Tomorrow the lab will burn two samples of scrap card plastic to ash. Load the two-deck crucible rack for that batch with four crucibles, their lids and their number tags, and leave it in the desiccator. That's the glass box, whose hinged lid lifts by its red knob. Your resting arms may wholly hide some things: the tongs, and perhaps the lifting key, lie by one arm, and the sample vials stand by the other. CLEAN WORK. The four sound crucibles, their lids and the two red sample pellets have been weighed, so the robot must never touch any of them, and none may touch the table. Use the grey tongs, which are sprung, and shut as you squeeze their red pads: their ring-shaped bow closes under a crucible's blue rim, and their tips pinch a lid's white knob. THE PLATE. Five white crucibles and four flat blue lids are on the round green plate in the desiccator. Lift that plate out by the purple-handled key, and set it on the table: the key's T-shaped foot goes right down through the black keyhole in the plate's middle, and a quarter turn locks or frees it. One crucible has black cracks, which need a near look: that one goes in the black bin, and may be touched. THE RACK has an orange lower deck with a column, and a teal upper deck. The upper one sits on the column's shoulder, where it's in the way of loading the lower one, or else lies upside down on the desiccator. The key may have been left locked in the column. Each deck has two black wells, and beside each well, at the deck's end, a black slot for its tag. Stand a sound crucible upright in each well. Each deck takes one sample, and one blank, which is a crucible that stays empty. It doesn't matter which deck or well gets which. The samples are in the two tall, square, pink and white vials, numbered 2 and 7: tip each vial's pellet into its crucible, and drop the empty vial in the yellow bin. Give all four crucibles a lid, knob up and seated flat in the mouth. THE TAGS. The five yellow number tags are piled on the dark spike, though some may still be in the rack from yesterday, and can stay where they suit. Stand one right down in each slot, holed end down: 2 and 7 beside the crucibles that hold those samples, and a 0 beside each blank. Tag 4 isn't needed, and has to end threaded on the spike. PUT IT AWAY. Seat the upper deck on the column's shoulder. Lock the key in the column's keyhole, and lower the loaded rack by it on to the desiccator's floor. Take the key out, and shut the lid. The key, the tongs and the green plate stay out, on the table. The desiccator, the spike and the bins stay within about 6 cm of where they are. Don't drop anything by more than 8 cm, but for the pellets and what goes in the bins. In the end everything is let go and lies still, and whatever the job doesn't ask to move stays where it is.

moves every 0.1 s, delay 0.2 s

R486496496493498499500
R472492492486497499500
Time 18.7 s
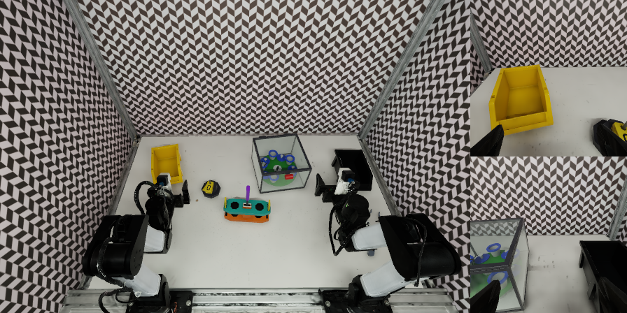C551 R589684376499506600600502501094 L442691376502515599600499498095

R471489491486497499500
R470490492484498498500
R472505491478501497500
R466508488476500496500
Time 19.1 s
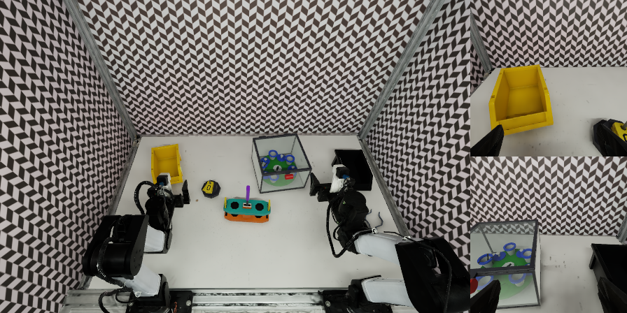C551 R581678374494511599600501506094 L442691376502515599600499498095

R476504489481501497500
R479501488482503497500
R478500487482503497500
R473494487484501498500
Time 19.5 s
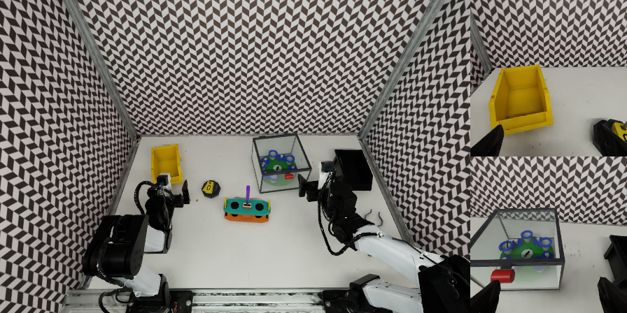C551 R569678372490529595599500511094 L442691376502515599600499498095

R477490488486502498500
R490496491490503498500
R492498492490503498500
R493500493490503498500
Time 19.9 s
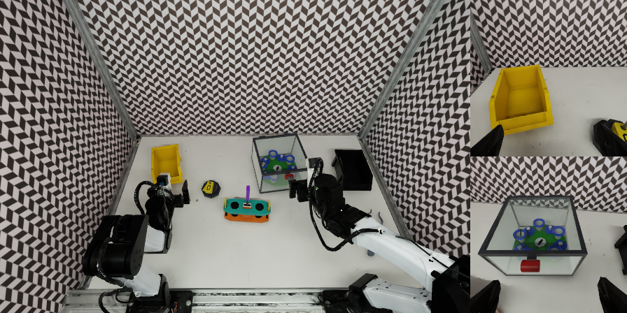C551 R559675369488542590599500513094 L442691376502515599600499498095

R489496494491502499500
R489492495493501499500
R492494496494501499500
R493494496494501499500
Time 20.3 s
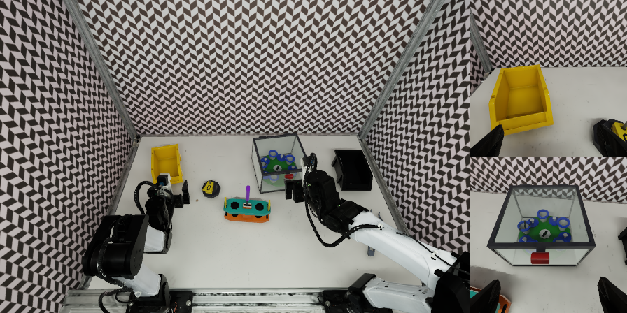C551 R555675367489551585599499513094 L442691376502515599600499498095

R493494497495501499500
R492493497496501500500
R493492497496501500500
R496493498
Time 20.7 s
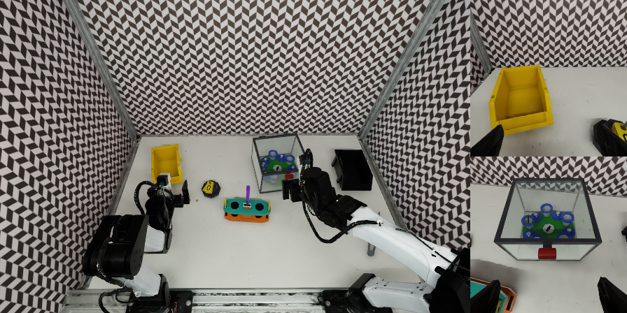C551 R553675365489557582599499514094 L442691376502515599600499498095

R498493500
R499494500
R498493501
R498492501
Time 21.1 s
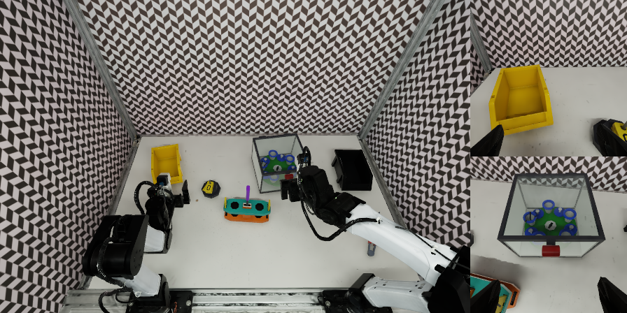C551 R552675365489560580599499514094 L442691376502515599600499498095

R498491502
R498492502
R500495501
hold
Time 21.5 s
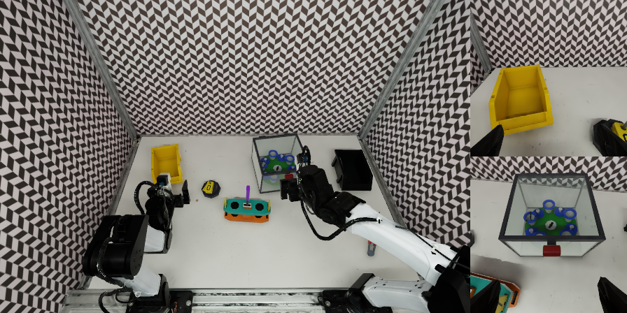C551 R551674365489560580599500514094 L442691376502515599600499498095

hold
hold
hold
hold
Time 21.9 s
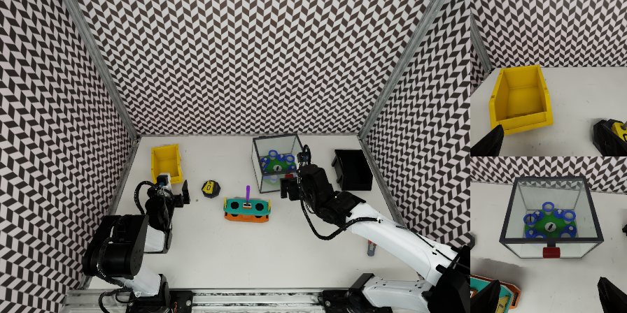C551 R552673365490559580599500513094 L442691376502515599600499498095

R500512507500500500478
R500525515500500500478
R500534520500501500470
R501538520500500500481
R501528516501499500490
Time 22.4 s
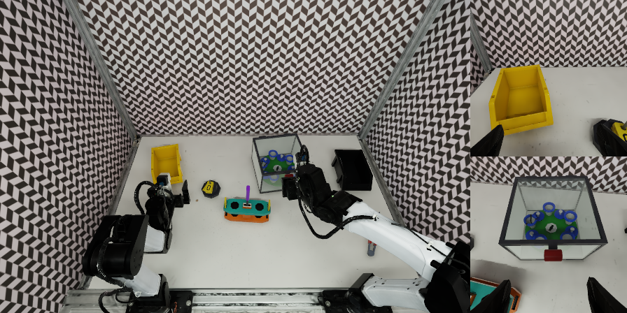C551 R551677367490559580599500512069 L442691376502515599600499498095

R499517516503498502500
R498512516503498502500
R499512515502498501500
R500512510
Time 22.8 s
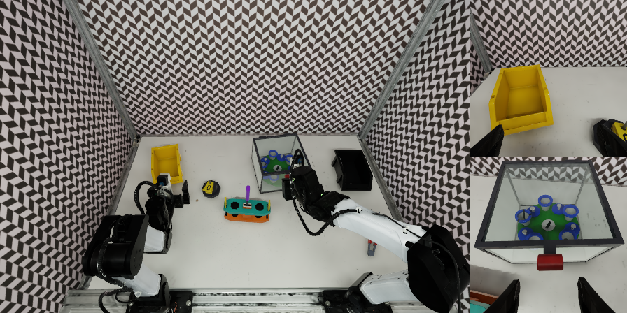C551 R551685372492560580599499511055 L442691376502515599600499498095

R500509508
R499507508
R500508509
R500509509
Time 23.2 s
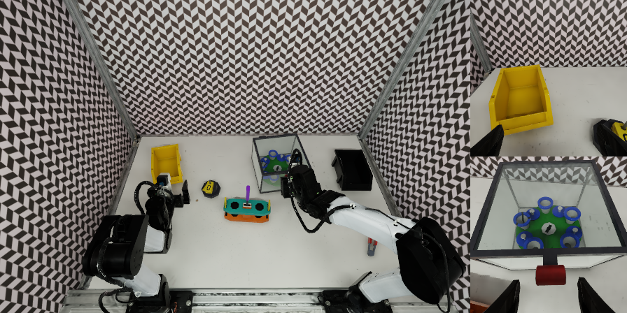C551 R551688375492559580599499511055 L442691376502515599600499498095

R500507510
R499504509
R499502507
R499499506
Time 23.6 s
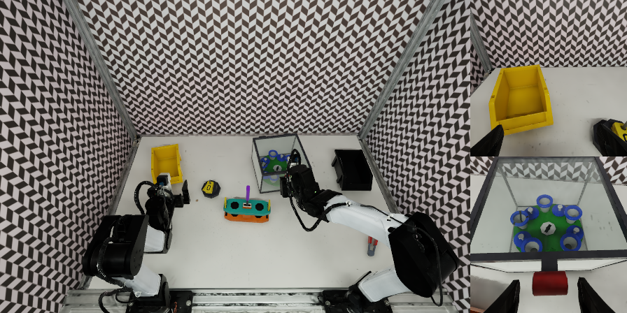C551 R551691377492560580599499511055 L442691376502515599600499498095

R499498505502498501500
R499498505
R500499504
R500499503
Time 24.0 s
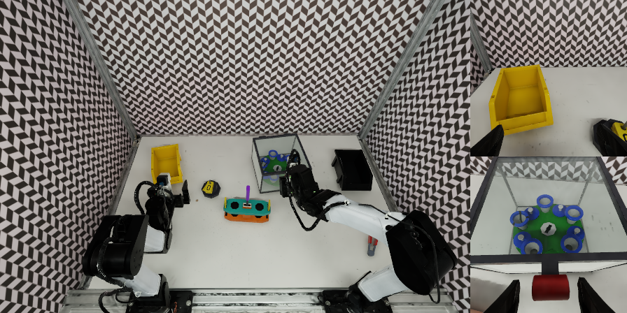C551 R550691377492560580599499511055 L442691376502515599600499498095

hold
hold
hold
hold
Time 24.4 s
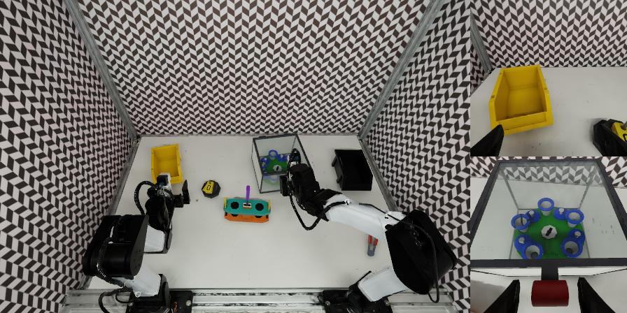C551 R550690379490559580599500512055 L442691376502515599600499498095

R501502500
R501502500
hold
hold
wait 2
